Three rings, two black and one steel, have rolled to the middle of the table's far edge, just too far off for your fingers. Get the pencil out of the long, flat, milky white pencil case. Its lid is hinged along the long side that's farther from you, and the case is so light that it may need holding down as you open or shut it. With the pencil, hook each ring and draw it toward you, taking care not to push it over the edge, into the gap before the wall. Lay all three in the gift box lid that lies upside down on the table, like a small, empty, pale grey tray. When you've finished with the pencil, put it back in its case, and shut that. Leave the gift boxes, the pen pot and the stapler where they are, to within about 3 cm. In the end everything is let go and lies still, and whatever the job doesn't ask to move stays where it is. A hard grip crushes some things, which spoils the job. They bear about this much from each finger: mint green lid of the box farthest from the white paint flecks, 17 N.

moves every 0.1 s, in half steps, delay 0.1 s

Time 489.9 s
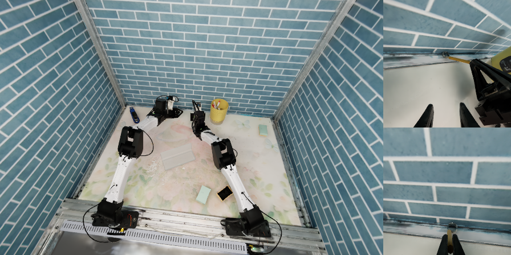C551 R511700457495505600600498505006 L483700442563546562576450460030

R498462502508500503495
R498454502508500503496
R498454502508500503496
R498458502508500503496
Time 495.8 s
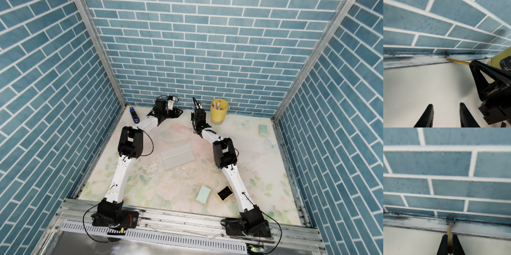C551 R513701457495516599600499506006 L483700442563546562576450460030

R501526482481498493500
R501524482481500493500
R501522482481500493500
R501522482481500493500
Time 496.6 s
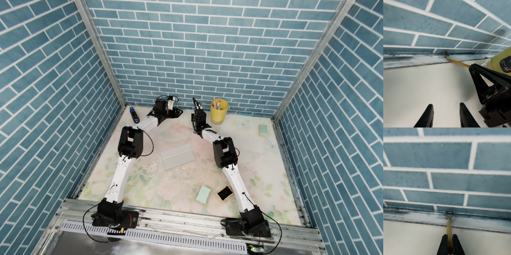C551 R513703455495519598600499506006 L483700442563546562576450460030

R501514486485500493500
R501514486485500493500
R503510488488500495500
R503508492490500495500
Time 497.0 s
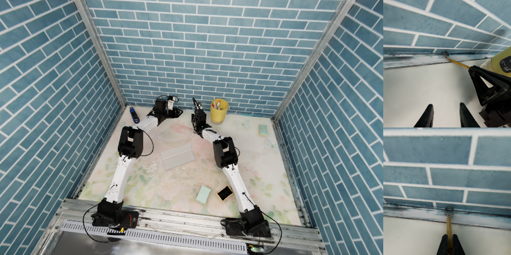C551 R513704454495522597600498506006 L483700442563546562576450460030

R502504494494500496500
hold
hold
R500496502
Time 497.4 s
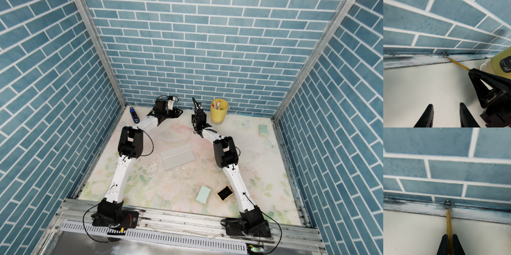C551 R513706453495526596600497506006 L483700442563546562576450460030

R500494502
R500494502
R500494502
R500494502
R500494502
R500494502
R500498502
R500502502
R500504500
R500508500
R500510498
R500512498
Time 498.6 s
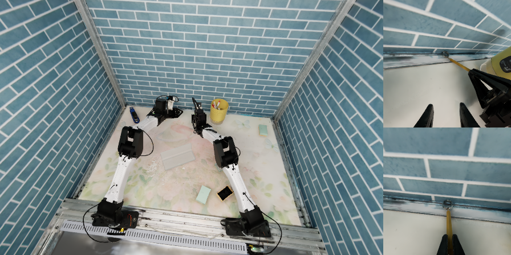C551 R513706453495526596600497506006 L483700442563546562576450460030

R498514496
R500518496
R500520496
R500522494496500500500
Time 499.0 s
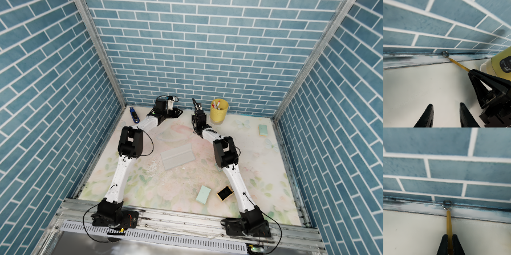C551 R513706453495524597600497506006 L483700442563546562576450460030

R500524494
R499528492
R501530492
R501532492494500498500
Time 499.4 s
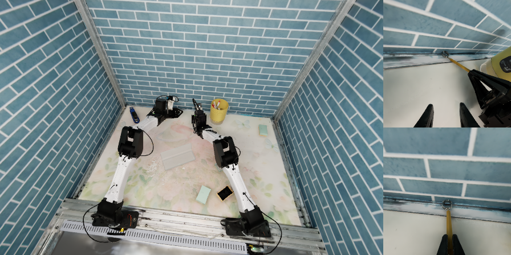C551 R514706453495524597600497506006 L483700442563546562576450460030

R502534494494500498500
R500534494492500499500
R500536494492500499500
R500538494492500499500
R500538494492500499500
R500540494492500499500
R500540494492500499500
R500540494492500499500
R500540494492500499500
R500540494492500499500
R500538494494500498500
R500538494494500498500
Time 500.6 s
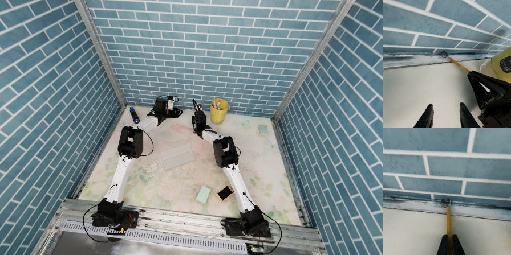C551 R514707452495524597600497505006 L483700442563546562576450460030

R500536496494500498500
R500536496494500498500
R498532496
R498524496
R496514496
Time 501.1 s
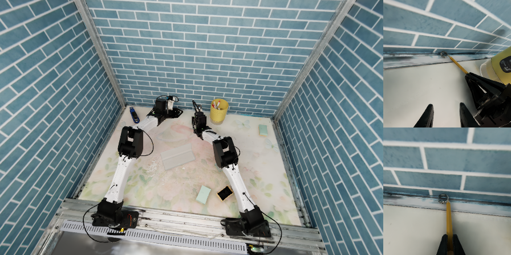C551 R514710452496525597600496505007 L483700442563546562576450460030

R496508498
R496504498
R496498498
R496494500
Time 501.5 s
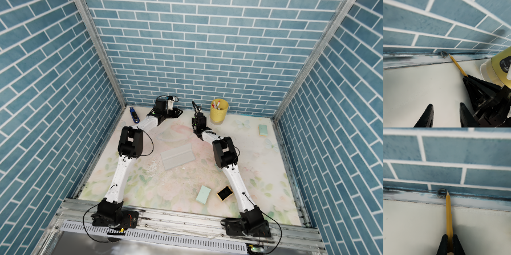C551 R514712452496527596600496505006 L483700442563546562576450460030

R496492500
R496492500
R496492500
R496492500
R496492500
R496492500
R498490504
R499490510
R501490514
R501490518
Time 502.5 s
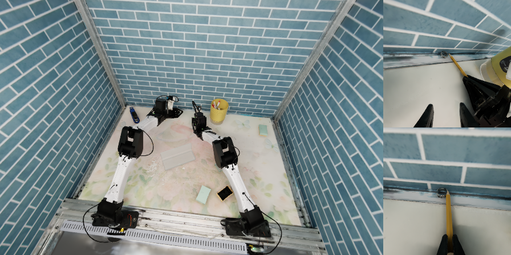C551 R514713452497528596600496505006 L483700442563546562576450460030

R504488520
R508486519
R507484517
R509480515
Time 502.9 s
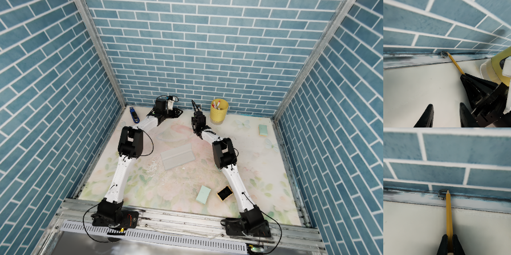C551 R513713453496529595600496505006 L483700442563546562576450460030

R511476515506500502500
R511468517508500503500
R512462519514500503500
R510456519518500503500
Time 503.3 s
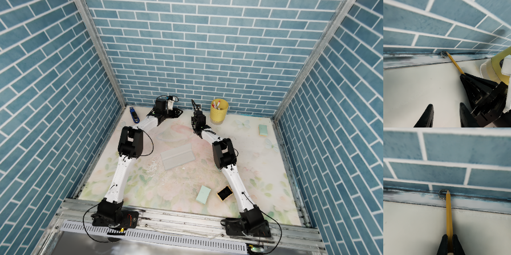C551 R513713454496531595600496505006 L483700442563546562576450460030

R508452521524500504500
R508448523530500504500
R508444525537500505500
R510440525539500505500
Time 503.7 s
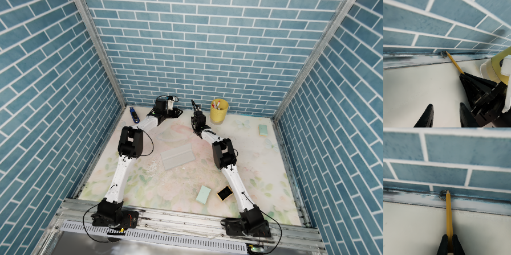C551 R513713454495529596600495506006 L483700442563546562576450460030

R510440523539502505500
R512442521537502505500
R512444519535502505500
R514444519533502505500
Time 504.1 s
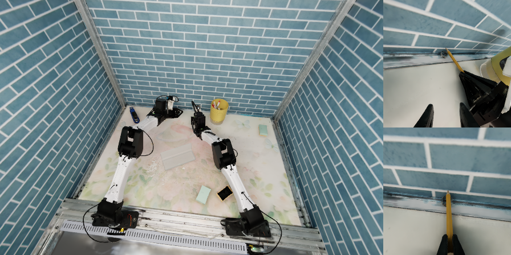C551 R512712455495523597600495507006 L483700442563546562576450460030

R511446517531502506500
R511448517528502504500
R511448515526500504500
R511448515526500504500
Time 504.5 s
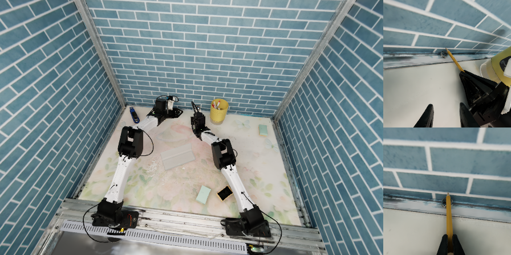C551 R512711455495521598600495506006 L483700442563546562576450460030

R511450515526500504500
R511450515524500504500
R511450515524500504500
R511452515524500504500
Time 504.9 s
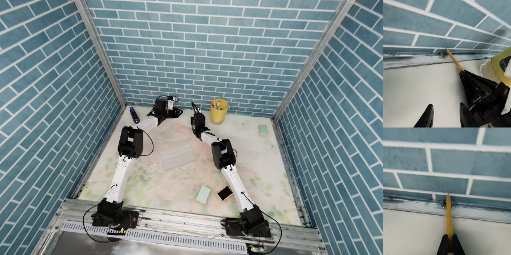C551 R512711455495519598600495506006 L483700442563546562576450460030

R511452515524500504500
R511452515522500504500
R511450515522500504500
R511452515522500504500
R511452515522500504500
R511450515522500504500
R500500500500500500500
hold
R504498502
R510498503
R510498503
R510498505500502502500
R508496505
R504492504
R500488504
R500484506504500504500
R500480506
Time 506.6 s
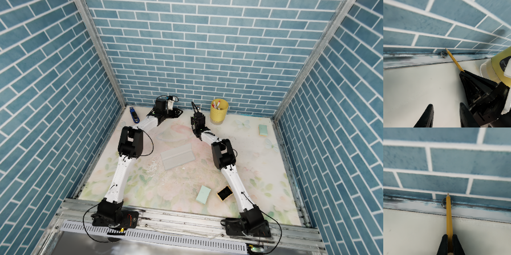C551 R512711455495520598600495506006 L483700442563546562576450460030

R501476508506500504500
R501470508508500503500
R499468510510500503500
R501462510512500503500
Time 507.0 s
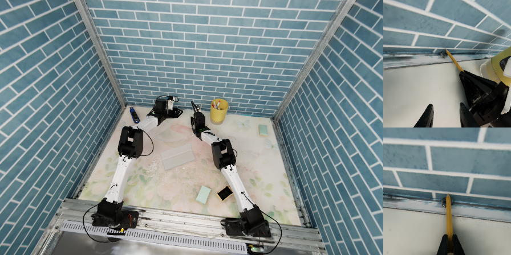C551 R512711455495521598600495506006 L483700442563546562576450460030

R501458512512500503500
R499454514514500505500
R499450514514500505500
R499446516518500505500
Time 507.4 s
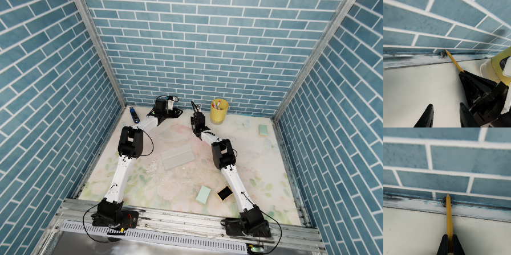C551 R512712455495522597600495506006 L483700442563546562576450460030

R499440516520502504500
R499438518523502506500
R501434518523502506500
R500432520525500506500
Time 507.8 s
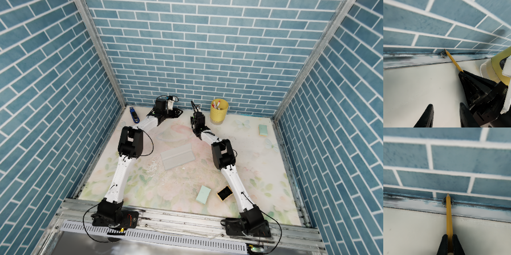C551 R512712455495523597600494506006 L483700442563546562576450460030

R502430520525500506500
R502430520525500506500
R504430520525500506500
R502430520525500506500
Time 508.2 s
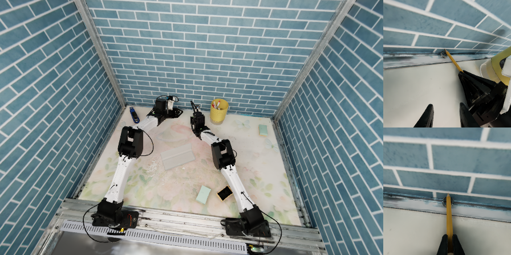C551 R512712455496523597600494506006 L483700442563546562576450460030

R502430520525500506500
R504430520525500506500
R504430520525500508500
R504430520527500508500
R504430520527500508500
R504430520527500508500
R504430520527500508500
R504430520525500508500
R504430520527500508500
R504430520527500508500
R500500500500500500500
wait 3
R502494498500500504500
R504490494500500506500
R503478490500500506500
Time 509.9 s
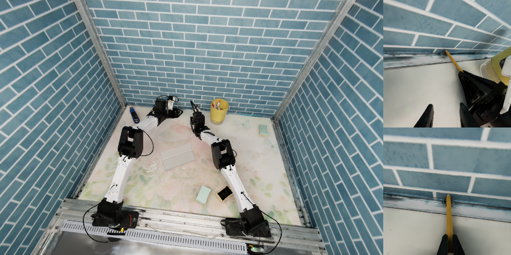C551 R512712455496523597600494506006 L483700442563546562576450460030

R503462488
R503444492
R504426496
R502410504506500502500
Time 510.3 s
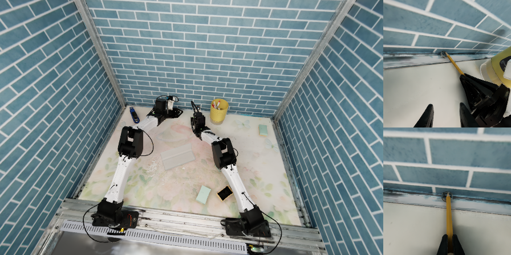C551 R512712453496526597600496506006 L483700442563546562576450460030

R501396508508500503500
R501390512512500505500
R499386516514500505500
R500380520519502507500
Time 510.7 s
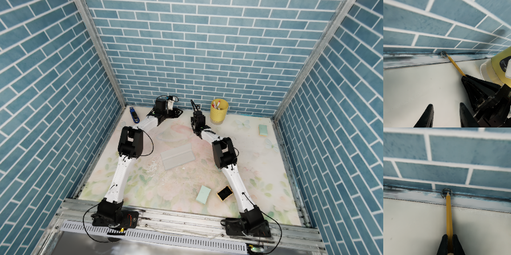C551 R512712452496531595600494506006 L483700442563546562576450460030

R500376522523502506500
R500370524527502508500
R500366528531500510500
R500360530535500509500
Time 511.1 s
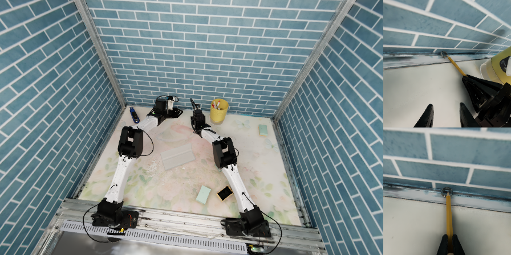C551 R512711452496534594600494507006 L483700442563546562576450460030

R501354532539500509500
R502360530539502509500
R503356532541502511500
R503356532541502511500
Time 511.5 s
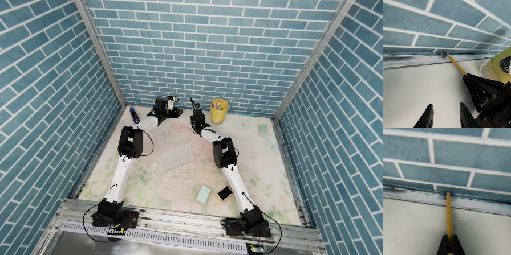C551 R512710452495534594599493508006 L483700442563546562576450460030

R503358532541502513500
R504360530539502513500
R505358532543502513500
R504360530541504511500
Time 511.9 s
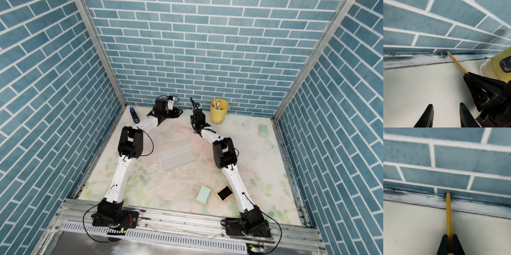C551 R512709453495532594599493508006 L483700442563546562576450460030

R505356532545504512500
R505356532547502512500
R505358532545504512500
R506362530545504510500
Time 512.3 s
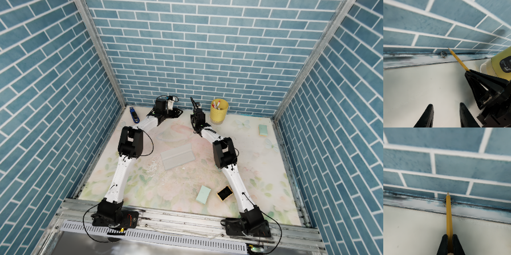C551 R512706454494529596599493508006 L483700442563546562576450460030

R506368528543504511500
R506374526541504511500
R508380523539504511500
R508384521537504511500
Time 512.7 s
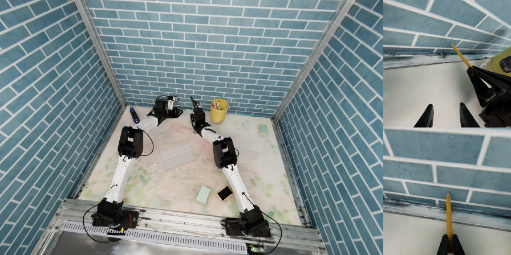C551 R511704455494525597599493508006 L483700442563546562576450460030

R508388521535504509500
R508390519533504509500
R507396517531504510500
R507402515529504510500
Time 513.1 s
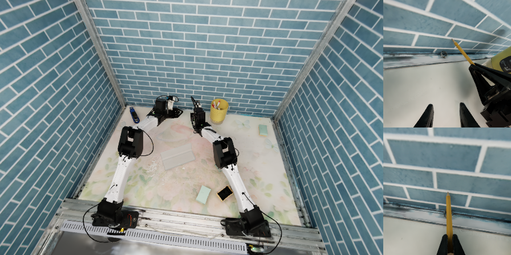C551 R511702455494522597599493508006 L483700442563546562576450460030

R507404515529504510500
R507406515529504510500
R507406515529504510500
R505410514527502510500
R507412513527502510500
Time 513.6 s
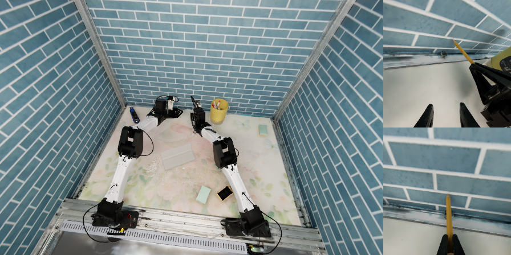C551 R511701455494521597599493508006 L483700442563546562576450460030

R507414513525502508500
R507414513525502508500
R507416513525502508500
R507416513525502508500
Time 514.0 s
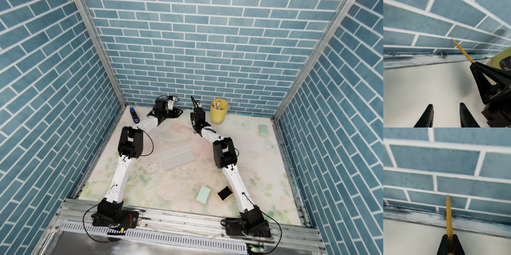C551 R511701455494521598599493508006 L483700442563546562576450460030

R507418513523502508500
R507422511523502508500
R507424511523502508500
R507428511521502508500
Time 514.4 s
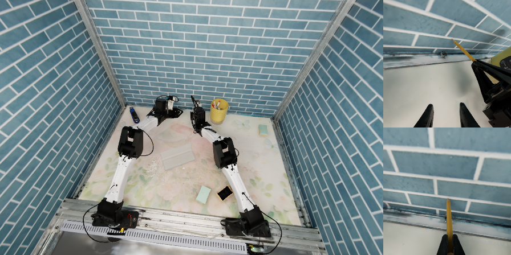C551 R511699456494519598600494507006 L483700442563546562576450460030

R507430509521502508500
R507432509519502507500
R507438507517502507500
R507446507514502505500
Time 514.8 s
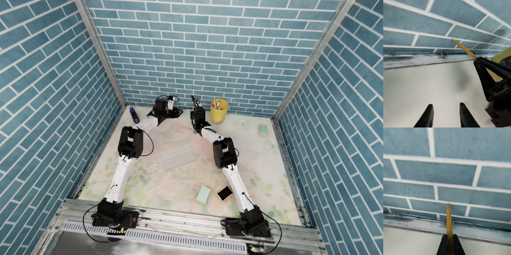C551 R511696456494515599600495507007 L483700442563546562576450460030

R506460505510502503500
R506484502
R502510498496500498509
R498532496490500497500
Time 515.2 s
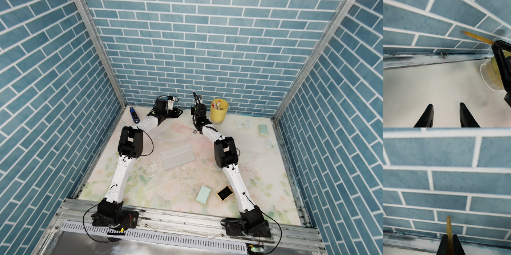C551 R512685458495505600600498505007 L483700442563546562576450460030

R494548495488498495500
R492554495486498495500
R492552495486498495500
R492552495486498495500
R492552495486498495500
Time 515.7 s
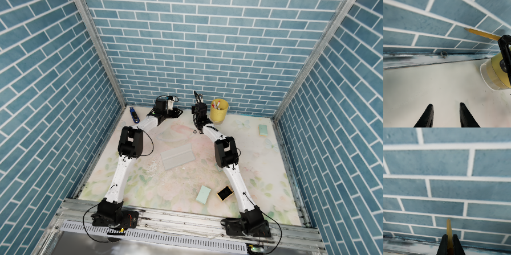C551 R513684458495504600600498505007 L483700442563546562576450460030

R490546495488498497500
R490540495492498497500
R492534497494498498500
R496530498
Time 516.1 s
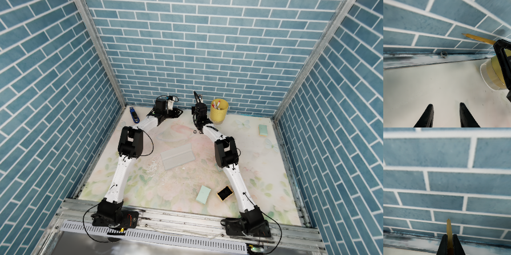C551 R514686458496507600600497505007 L483700442563546562576450460030

R498528498
R496526498
R498522500
R498514500
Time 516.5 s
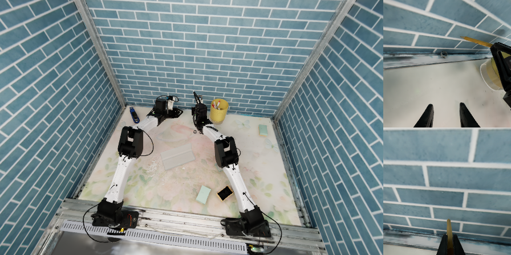C551 R514688458496509600600496505007 L483700442563546562576450460030

R498506500
hold
R498496500
R500496500
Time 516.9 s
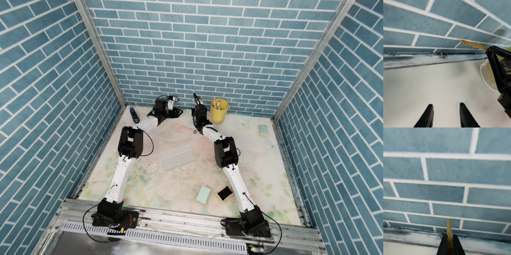C551 R514690458496510599600496505007 L483700442563546562576450460030

R498502496500498500500
R497508492498500500500
R493512487494500500500
R491502483492500503500
R487494483492500505500
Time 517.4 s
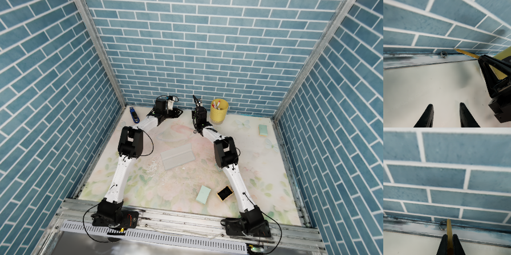C551 R514697456496515599600495505007 L483700442563546562576450460030

R483488483494500504500
R481476486496500504500
R481472489
R483468491
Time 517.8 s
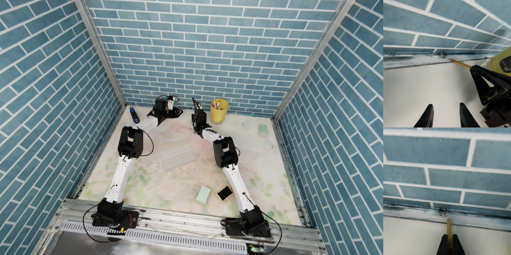C551 R514704454496521598600494505007 L483700442563546562576450460030

R483474491
R485478493
R483478493
R483482493
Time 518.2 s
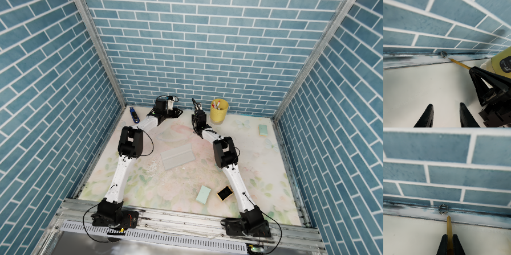C551 R514705454496521598600495505007 L483700442563546562576450460030

R483486493
R484488495
R486490495
R486490495
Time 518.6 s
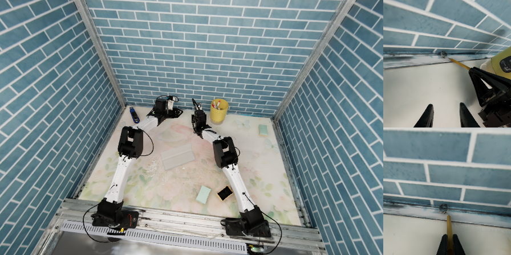C551 R514705454496521598600495505007 L483700442563546562576450460030

R486490495
R486490495
R486490495
R486490495
R486490495
R488490497
R492488499
R498488500
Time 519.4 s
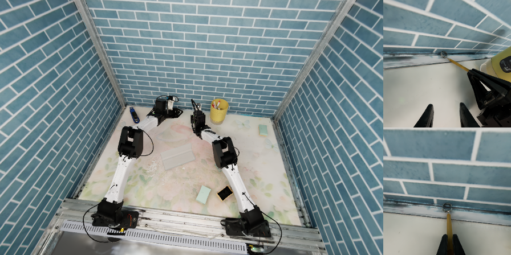C551 R512705453496521598600496505007 L483700442563546562576450460030

R504490502
R506490502
R506490504
R504490502
R504490502
R504490502
R504490502
R504490502
R504492502
R504494502
R504500502
R504502500
R504506500498500500500
R502508498
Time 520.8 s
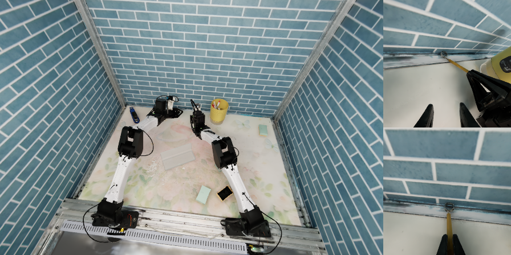C551 R511705453496521598600496505007 L483700442563546562576450460030

R502510498
R502512496
R502514494
R502516494496498500500
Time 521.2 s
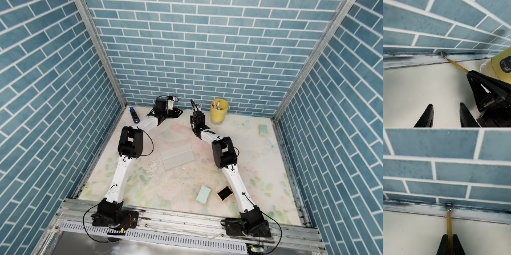C551 R511706452496521598600496505007 L483700442563546562576450460030

R502516494
R500516496
R502516496
R502514498
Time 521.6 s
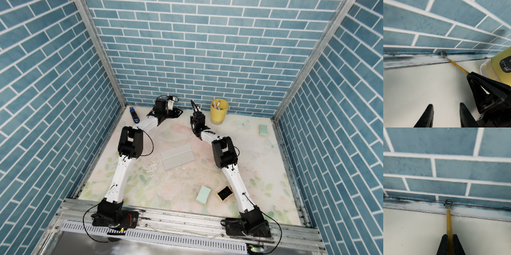C551 R511706452495521598600496506007 L483700442563546562576450460030

R502514498
R502512498
R502512498
R502510500
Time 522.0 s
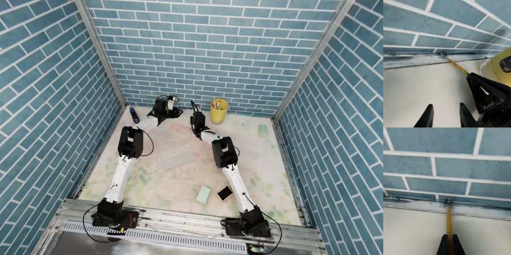C551 R511707451495521598600496506007 L483700442563546562576450460030

R502508500
R502508500
R502508500
R502508500
R502508500
R500506500
R500506500
R500506500
R500506500
R500506500
R500506500
R500504500
hold
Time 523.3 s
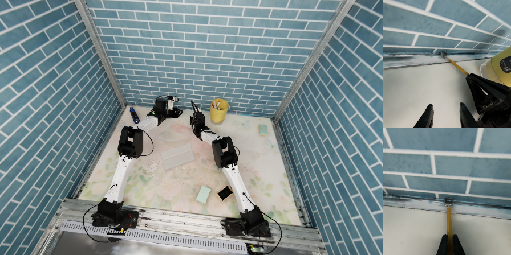C551 R511707451495522597600496506007 L483700442563546562576450460030

hold
R500498500496500500500
R502494498494500500500
R502492500490500501500
R502488500488500499500
R500484502486500499500
